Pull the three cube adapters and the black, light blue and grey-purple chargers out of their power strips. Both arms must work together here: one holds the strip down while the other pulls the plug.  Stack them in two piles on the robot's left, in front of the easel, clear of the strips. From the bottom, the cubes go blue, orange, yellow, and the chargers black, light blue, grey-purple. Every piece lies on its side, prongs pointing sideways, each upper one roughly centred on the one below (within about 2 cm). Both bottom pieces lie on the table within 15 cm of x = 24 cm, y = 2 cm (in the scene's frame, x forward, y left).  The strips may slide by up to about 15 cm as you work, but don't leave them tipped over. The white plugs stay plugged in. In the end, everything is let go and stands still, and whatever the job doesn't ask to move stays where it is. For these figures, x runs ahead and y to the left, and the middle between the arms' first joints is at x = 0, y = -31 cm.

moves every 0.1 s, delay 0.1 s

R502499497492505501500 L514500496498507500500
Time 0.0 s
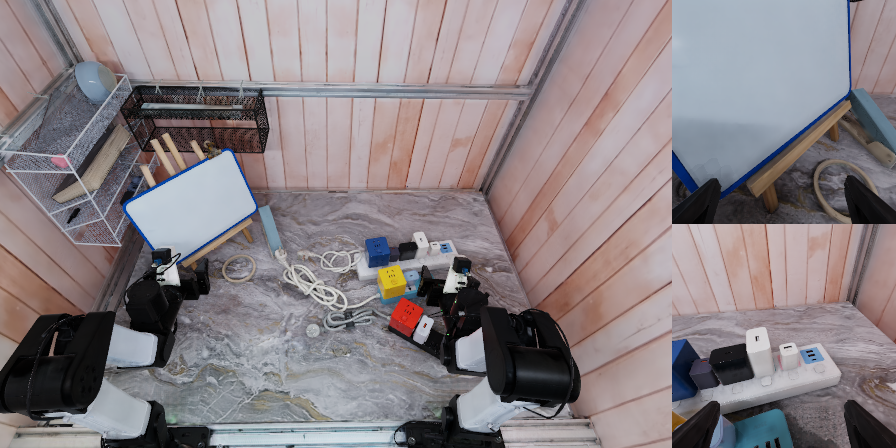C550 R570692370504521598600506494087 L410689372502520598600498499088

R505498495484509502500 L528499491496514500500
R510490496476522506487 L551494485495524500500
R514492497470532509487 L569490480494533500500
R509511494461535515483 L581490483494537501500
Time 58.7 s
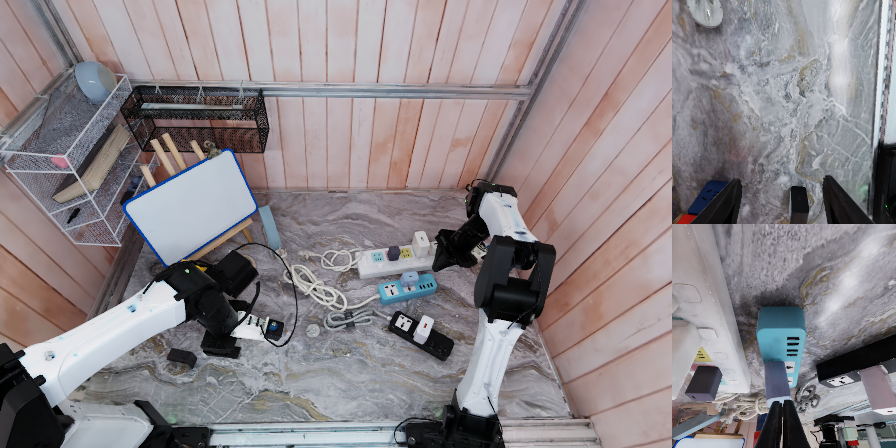C550 R567696372459591489524500403000 L458690323520598500489502401057

L603478554506489456500
L602475554507490457500
L601471555508490457500
L600469556509490457500
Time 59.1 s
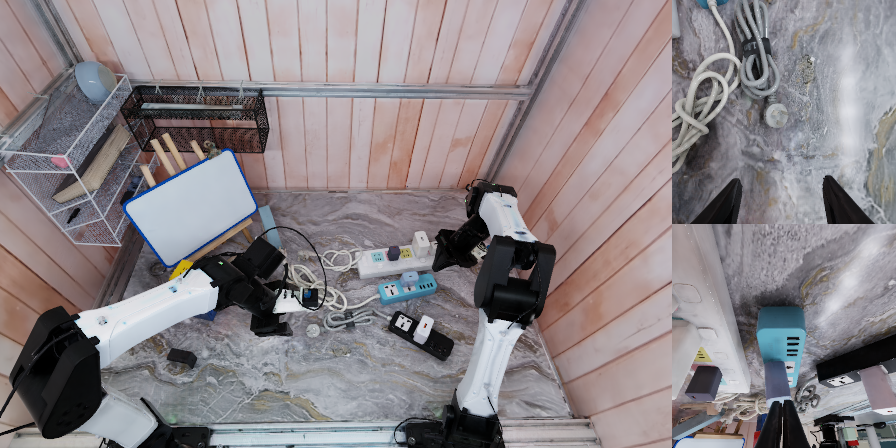C550 R567696372459591489524500403000 L484692337550586507503506400057

L599466556511490457500
L598463557513491457500
L598459557515492456500
L594462554516493460500
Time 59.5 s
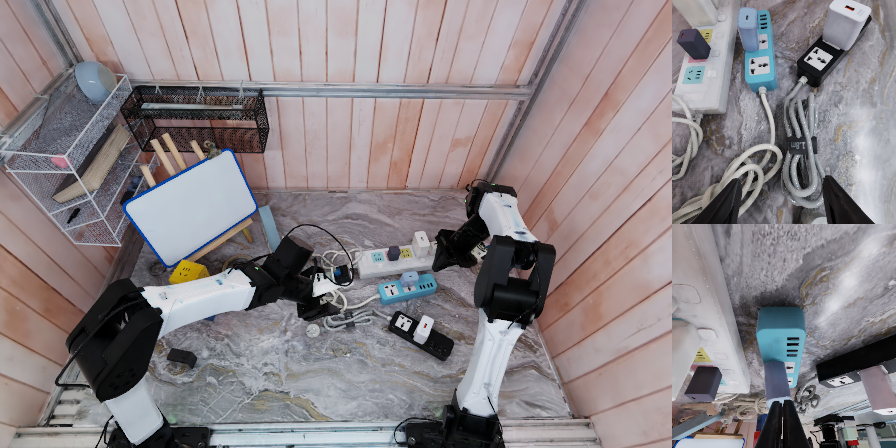C550 R567696372459591489524499403000 L506694349570570517516508402057

L589465549517495464500
L581476540514496473500
L572488534512497480500
L558493524509499487500
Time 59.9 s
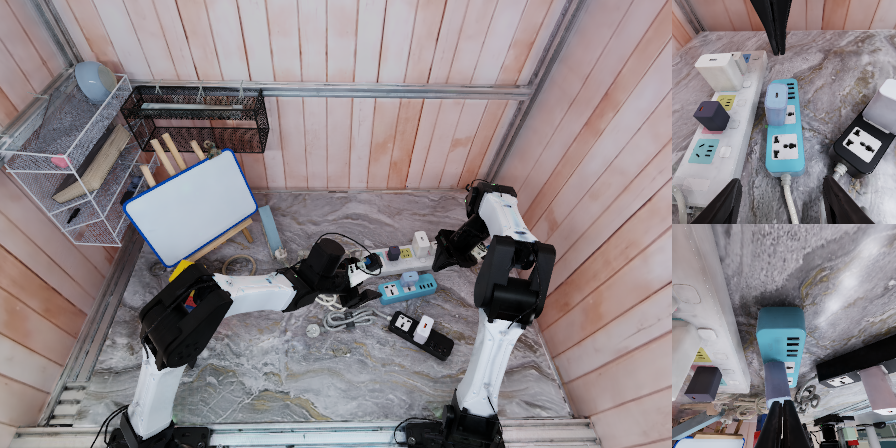C550 R567696372459591489524499403000 L531697361583549526523512403057

L546497517506500491500
L528490511505500493500
L518483509505500494500
L510479507505500494500
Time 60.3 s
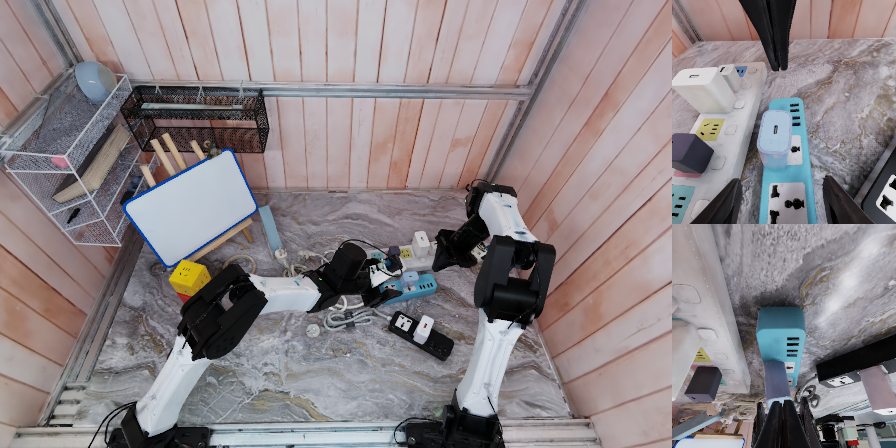C550 R567696372459591489524499403000 L542703365585546527524513404057

L510478507505500494500
L509480506505500494500
L509480506505500494500
L508482505504500495500
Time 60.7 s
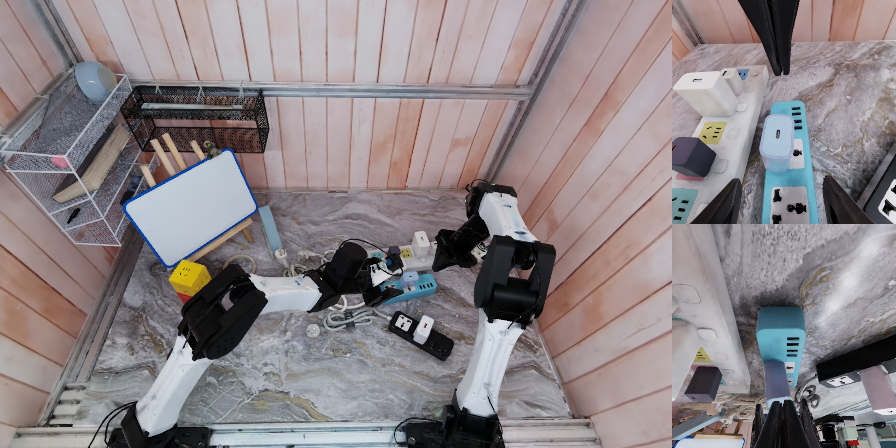C550 R567696372459591489524499403000 L543701366585544528524513404057

L506487503503500496500
L503494501
hold
L500502499
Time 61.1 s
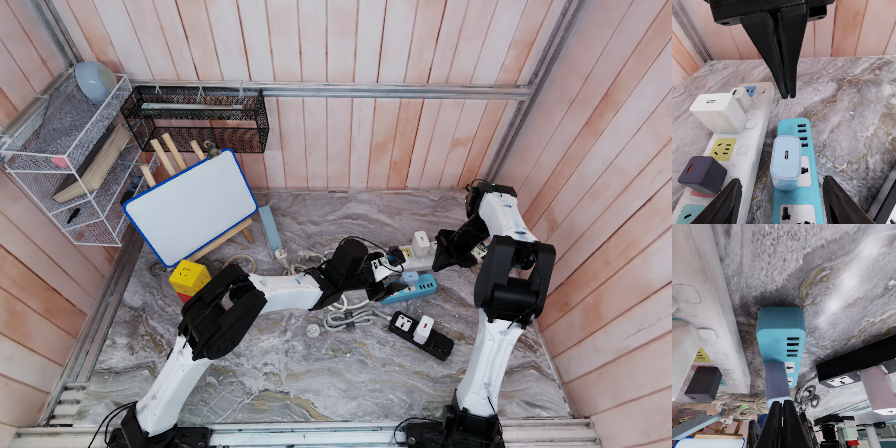C550 R567696372459591489524499403000 L545697367587539529525516404057

L500503499
L500503499
L500503499
L499503499
L499503500
L499502500
L499502500
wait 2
R499504501 L505508502
R499508503502500500500 L511514505
R496516504 L517520507
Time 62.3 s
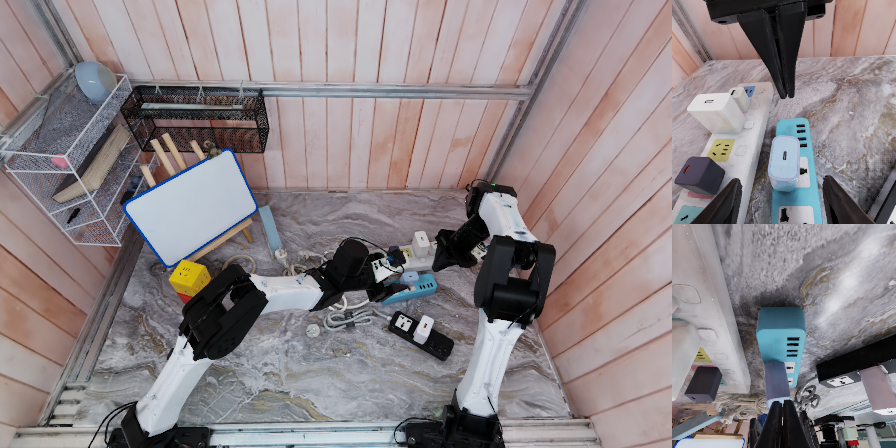C550 R567696372459591490524500403000 L546699367587540529525516404057

R494524504503501500500 L519520508
R488529502 L518513506
R484530502 L516506505
R485524501 L511498504
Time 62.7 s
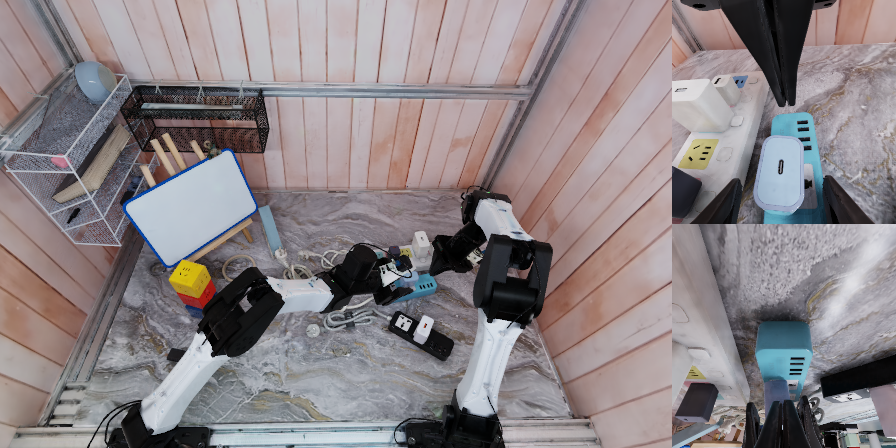C550 R565704372460591490525501403000 L552707369587540529525515404057

R487519500502501501500 L507494503
R492514499 L503495501
R494512500501501501500 L501497501
R495510498500500501500
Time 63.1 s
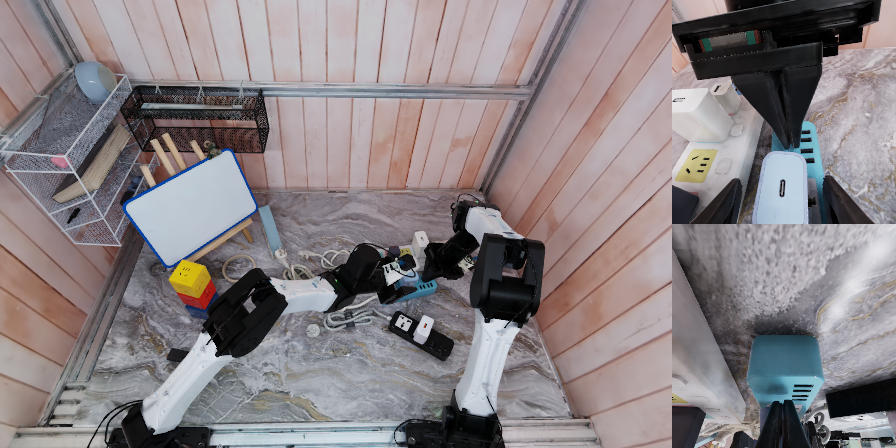C550 R563709372460591491525501403000 L553706370587539529525516404057

R495509495498500501500
R496510493497500500500
R497512492496500500500
R498516491495499499500
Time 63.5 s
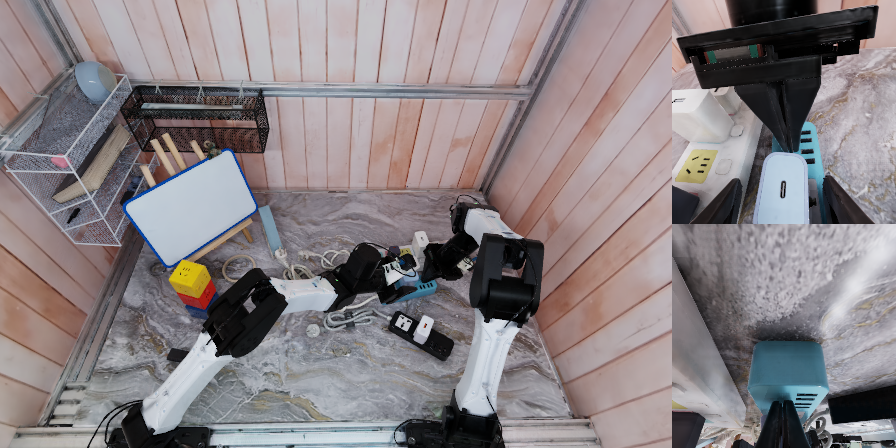C550 R563710372460591491525502403000 L553706370587539529525516404057

R498521489494499498500
R499530485492499497500 L501498500500500500460
R500539482490498496500 L501496500501500499460
R502547478488497494500 L501495500501501499474
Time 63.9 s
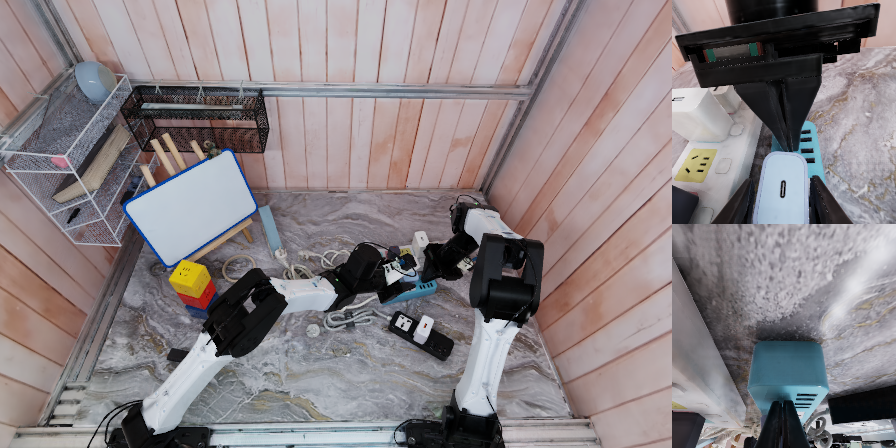C550 R563710372460591492525502403000 L553706370587540529525515404027

R503556473485496493500 L501494501501501499485
R504564468483496491500 L504478503504501495485
R506572464481495490500 L508463505507501491485
R508579460479494488500 L511442507511501486490
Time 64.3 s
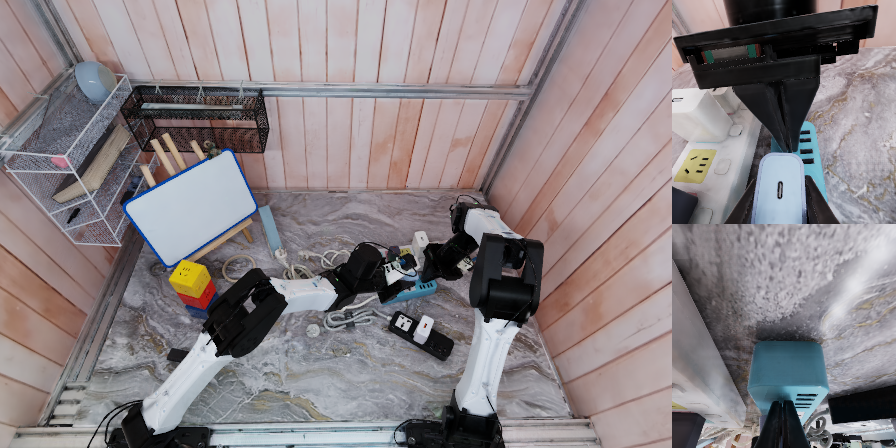C550 R563710372460591491525502403000 L553706370587540529525515404027

R509584456478493487500 L513422508515502481490
R509582456479493487500 L515403509520500477490
R509582457479493487500 L516384510525498473490
R509582456479493487500 L516374509524499469490
R509582456479493487500 L517363508522501466490
R509582456479494487500 L516352508528504464490
R509582457479494487500 L516341507536506463490
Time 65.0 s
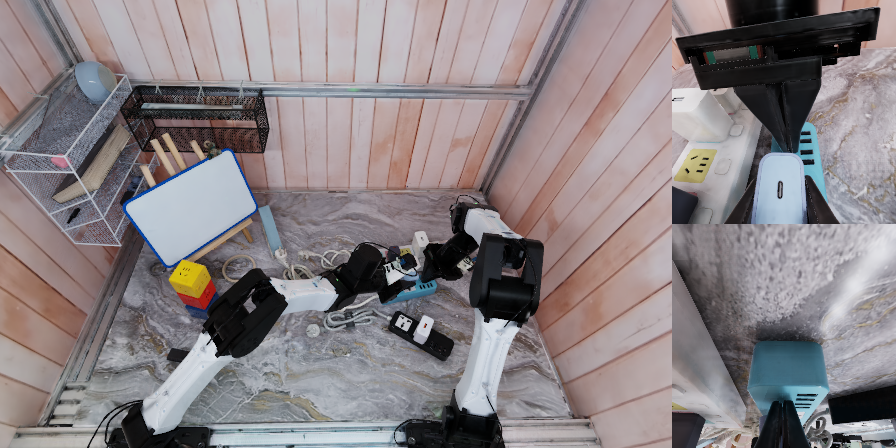C550 R563710372460591491525502403000 L553706370587540529526515404027

R509582456479493487500 L516330506535508460490
R509582457479493487500 L515320505532509457490
R509582456479493487500 L513325505528505463490
R509582457479494487500 L511331505524501470490
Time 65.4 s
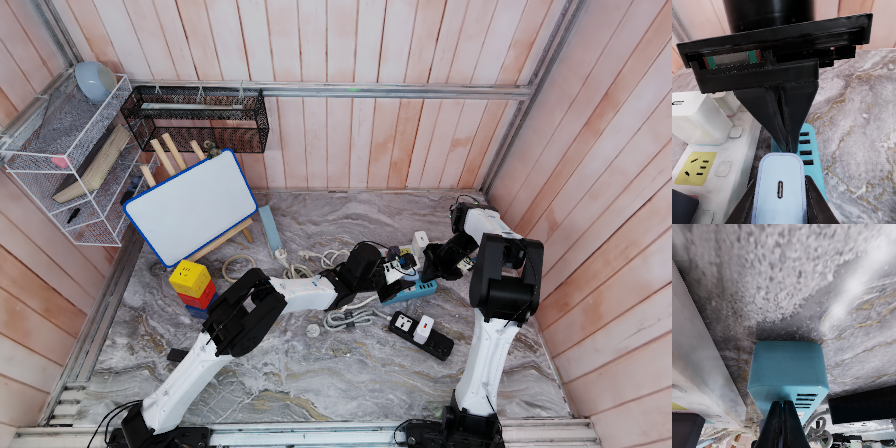C550 R563710372460591491525502403000 L554702370589537526522514404027

R505560468484495491500 L502357498517499481490
R501538480490498495500 L486419488503498499490
R498517488495499498500 L470487480491498514490
R495499495499500502500 L460535476482498525490
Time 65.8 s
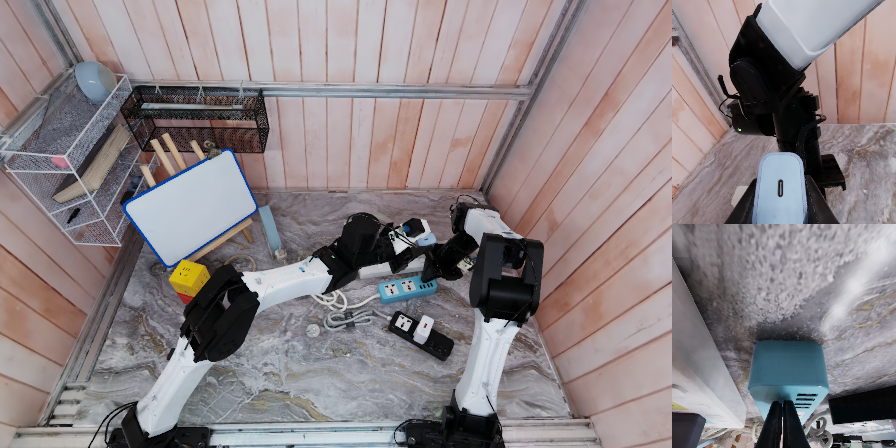C550 R563710372460591491525502403000 L555665370594517531526524407027

R494502493 L466542481485498522490
R495504494 L477521488491499513490
R496505494 L487496495498499504490
R496505494 L491483498
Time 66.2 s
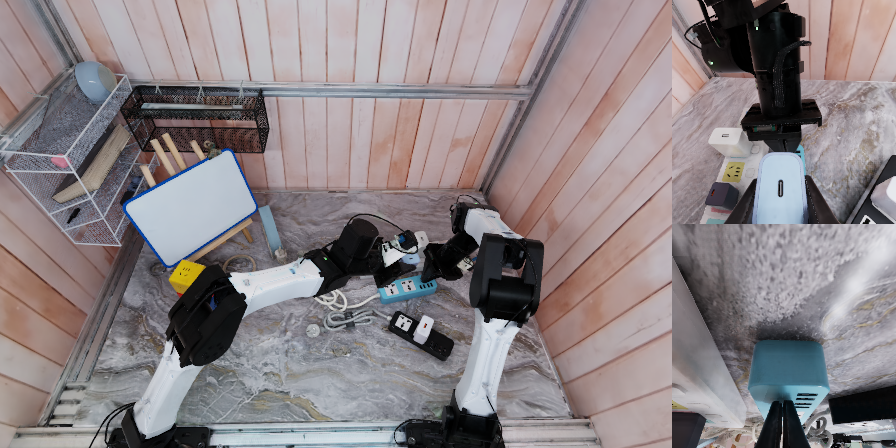C550 R563710372460591492525502403000 L548680365587542528524514404027

R496504494 L493479499503500498490
R496505494 L493477499504500497490
R496505494 L496478499504500497490
R497505494 L498484499503500498490
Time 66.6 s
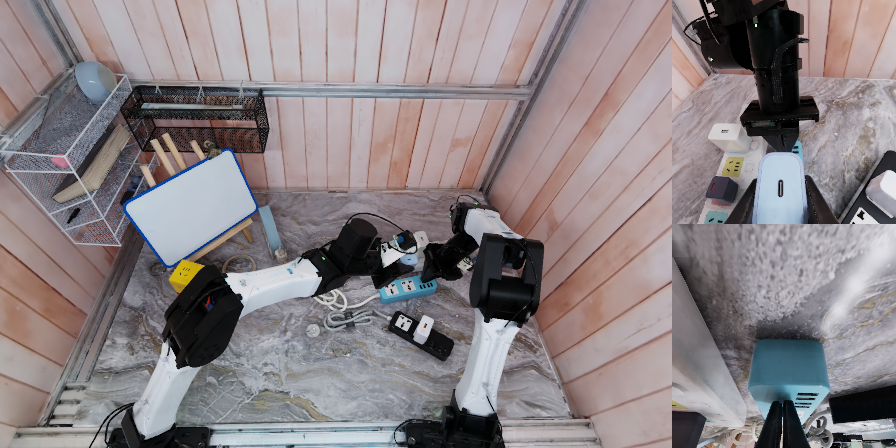C550 R562710372459591492524502403000 L546677364587541528524514404027

R498504495 L500494501
R499504496 L500502501
R499504496 L501504501
R499504496 L501504501
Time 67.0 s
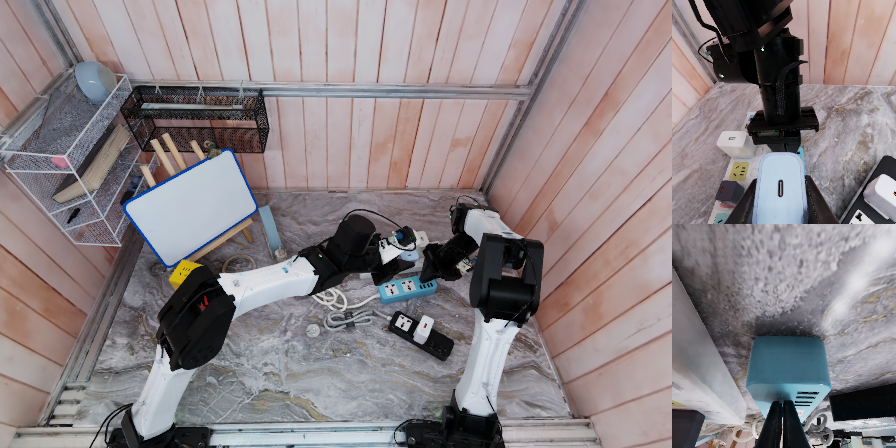C550 R562710372458590491524502403000 L546674364587540529524515404027

R499504496 L501504501
R499504496 L501504501
R499504496 L501504501
R499504496 L501504501
R499504496 L501504501
R499504496 L501504500
R499504496 L501504500
R499504496 L489507494498501504490
R499504496 L478511488496502507490
R499504496 L455514474494504514490
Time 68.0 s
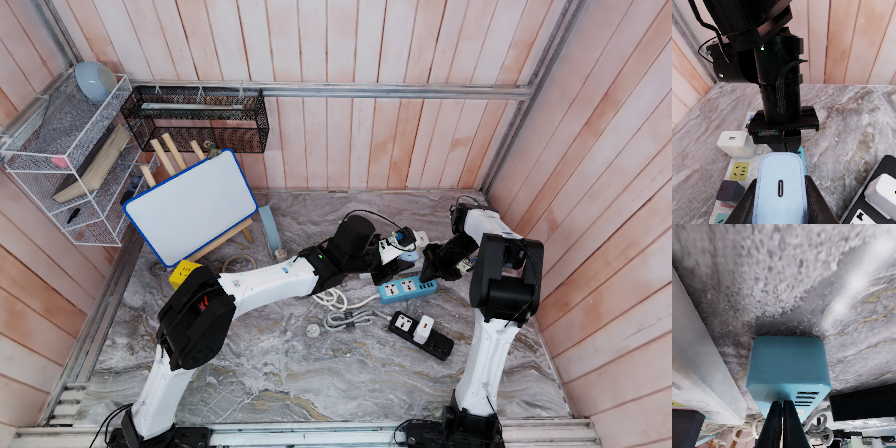C550 R562710372458590491524502403000 L545678363586543528524515404027

R499504496 L436505464492506518490
R500491493497500499500 L422492458492507519490
R501478490495500500500 L417487455492508520490
R505457487494499500500 L414496451491509522490
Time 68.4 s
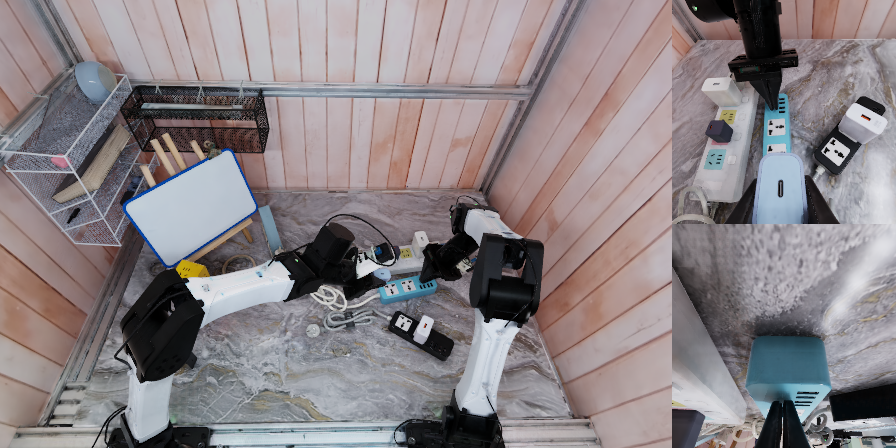C550 R562710371458590490524501403000 L526680355578558523519513403027

R508436488494499500500 L412507448489510524490
R517429509507502499500 L410515445488510526490
R523430524517505499500 L409515443488510527490
R530456544529509497500 L408511442488510526490
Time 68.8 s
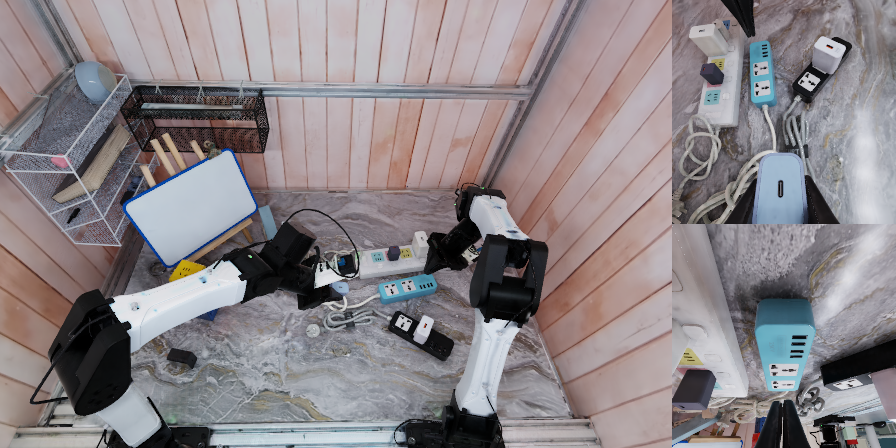C550 R564696374459591492524502403000 L498679342563576514510510401027

R533476562540511496500 L408509442489510526490
R522497545530508496500 L406509443490510527490
R512509527519504498500 L405511443490510528490
R506501514510502499500 L403513446490510531490
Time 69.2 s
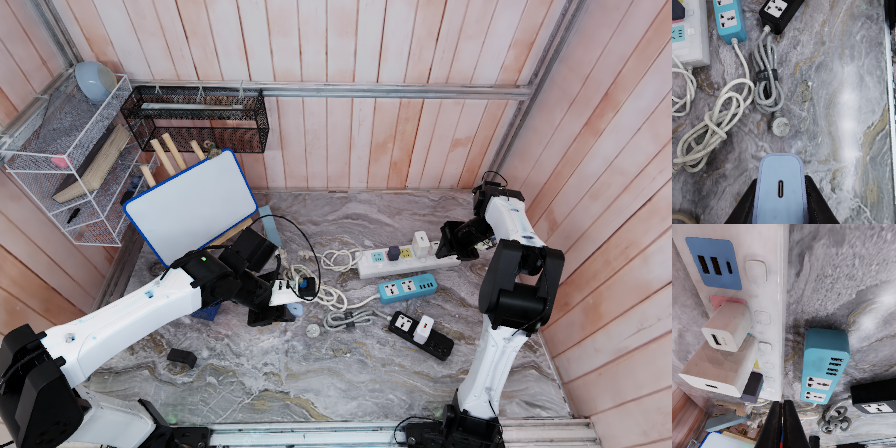C550 R571697383462592514517522404000 L473679329546588507501508400027

R503492507506501500500 L401514449491511534490
R504485507506501500500 L400516459493511539490
R504485506506501500500 L398518466495511544490
R504485506506502500500 L402520480498510548490
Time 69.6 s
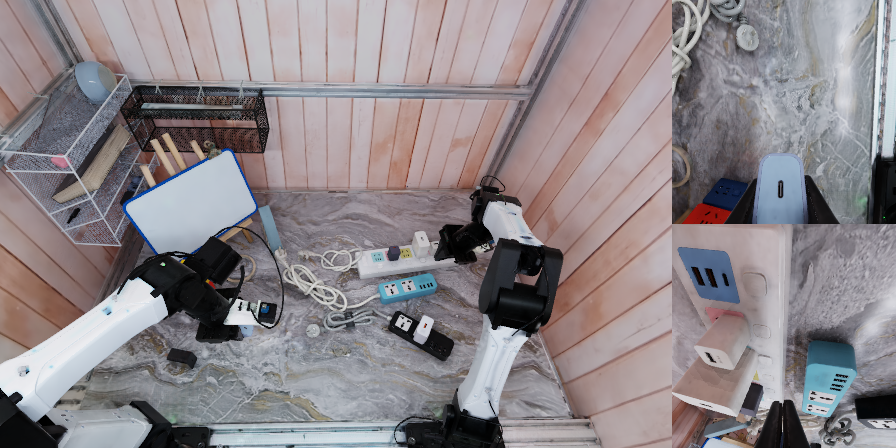C550 R571699383462592514517522404000 L449682323522598505493507400027

R504485506506502500500 L405521491501508551490
R504484506506502500500 L414523498504507548490
R504484506506501500500 L422525503505506544490
R503484506505501500500 L443527497500504529490
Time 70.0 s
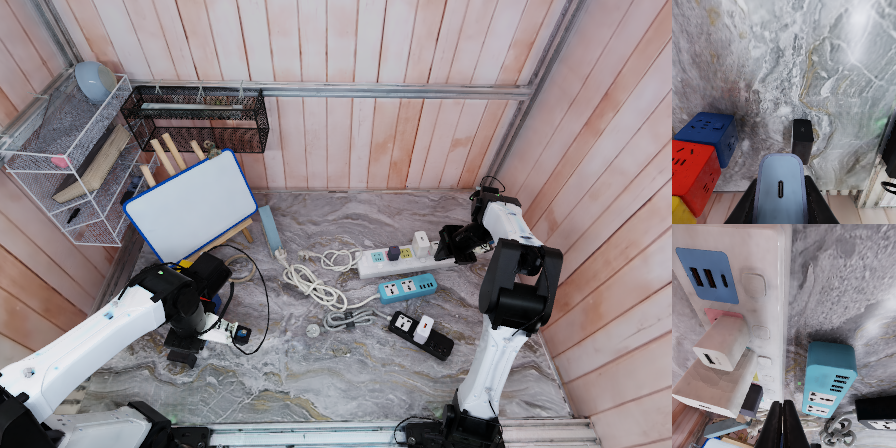C550 R571699383462591515517523404000 L423692322474596510482506402027

R503486505505501500500 L463526491496501515490
R501489504503501500500 L479516490495500507490
R501493504 L488508490495500504490
R500497503 L492501491496501504490
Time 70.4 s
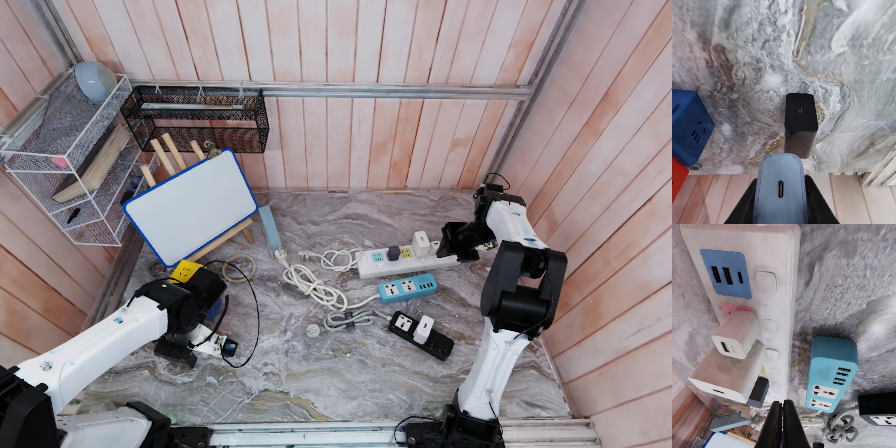C550 R572696383462591518516526405000 L415699323464593512481505402027

L492500489495500504490
L491500486494500504490
R500502499 L491501485493500504490
L492501485493499504490
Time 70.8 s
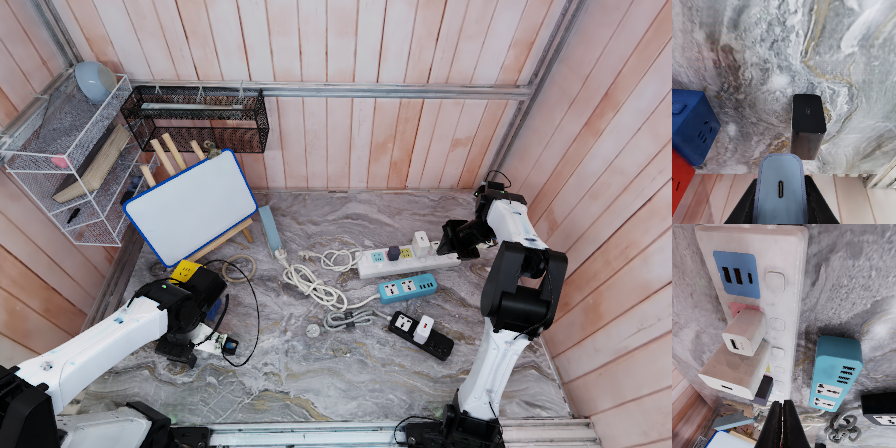C550 R572695384462591520516527405000 L415699323464593513480506402027

L493500487494499503490
L495499491496499503490
L496500494497499502490
L498500497
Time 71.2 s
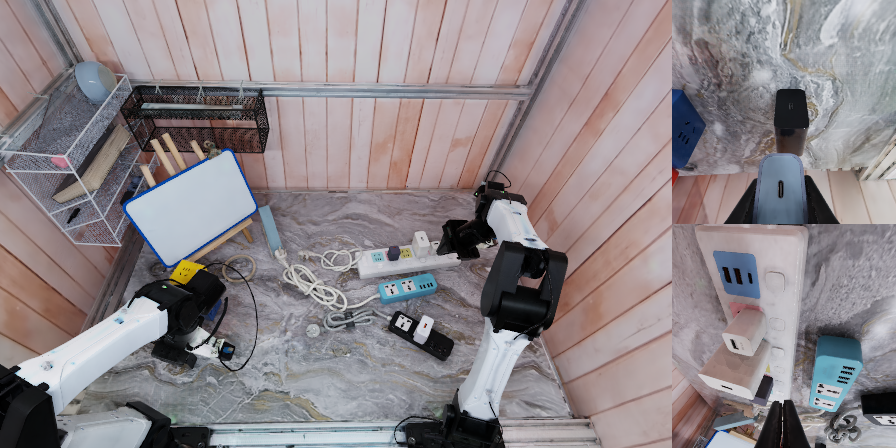C550 R572695384462591520516527405000 L413699320461592508480501402027

hold
hold
hold
hold
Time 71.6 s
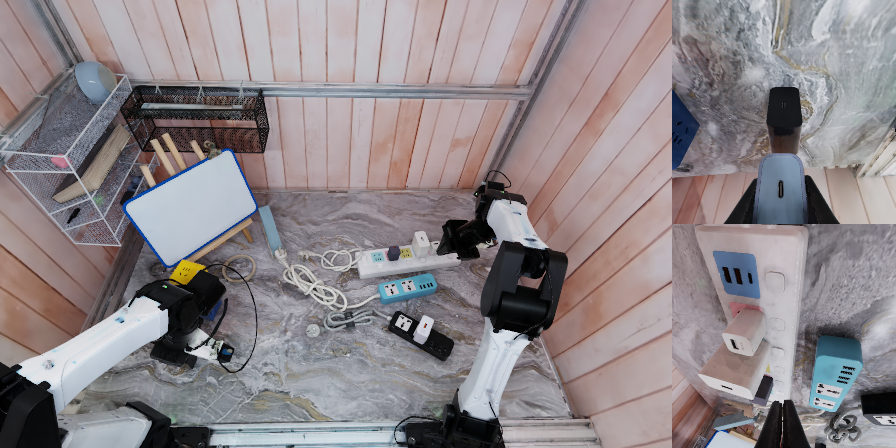C550 R572695384462591520516527405000 L413699320461592507480499402027

L501506503502499499490
L501511506503498498490
L500514505503498498490
L501513506502499498490
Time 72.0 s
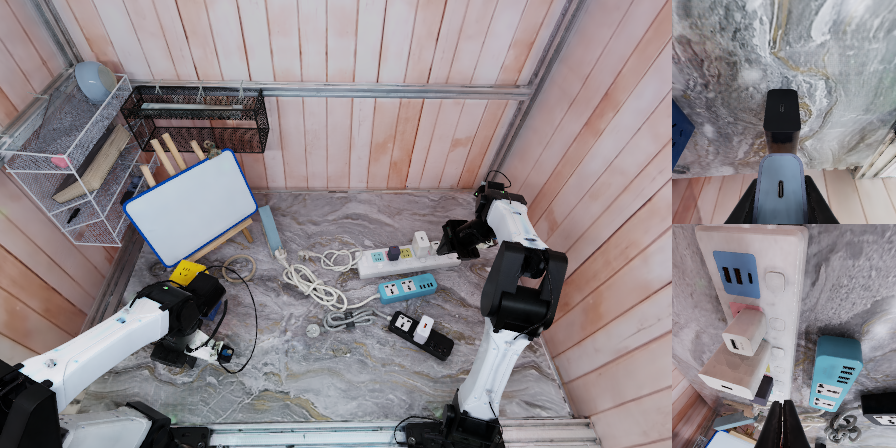C550 R572695384462591520516527405000 L412701319461592506482499402027

L503510506
L503508506
L503506504
L502504503501501499490
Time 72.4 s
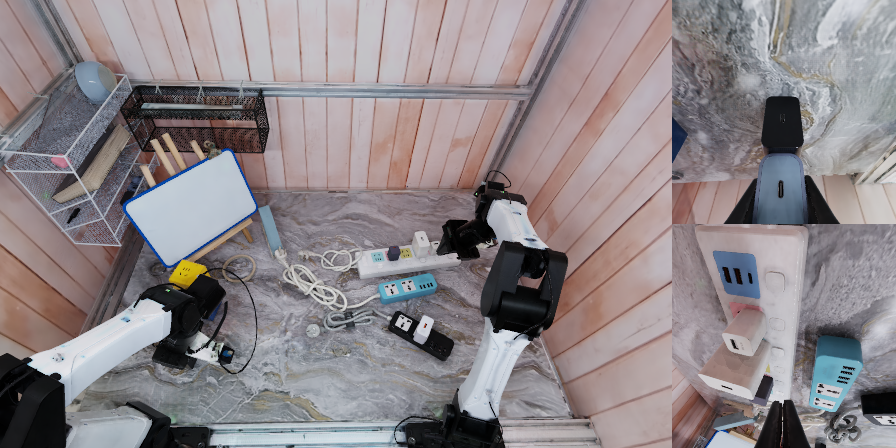C550 R572695384462591520516527405000 L412704320461592506483499401027

L502503503
L502503503
L503503503
L502503503
L502503503501501499522
L502503502501501499522
L505490496499499500517
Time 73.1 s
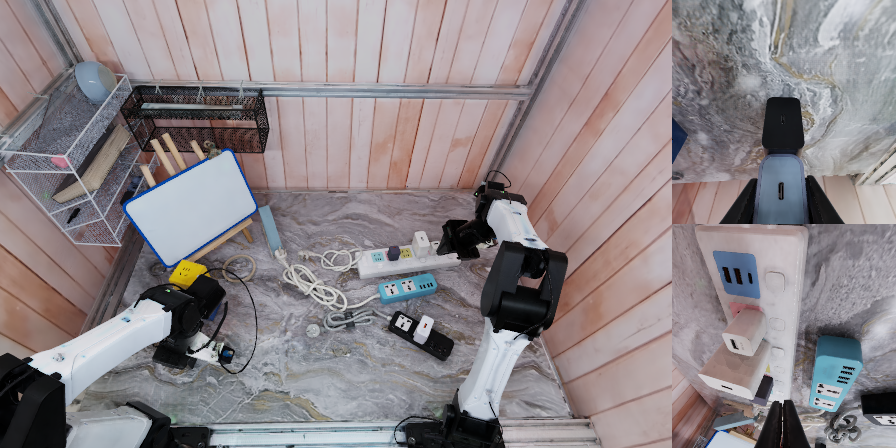C550 R572695384462591520516527405000 L412704320461592506483499401047

L508476489497498500500
L530463485494497490500
L551456482492496479500
L578459489492496463508
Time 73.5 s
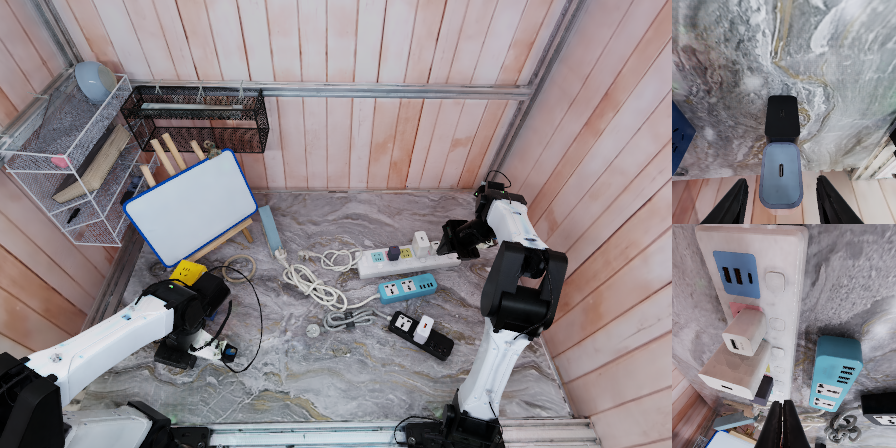C550 R572695384462591520516527405000 L419697320466594505483499402048

L596464495491497451508
L601474514493496450506
L602479533494495452500
L597486551496493458500
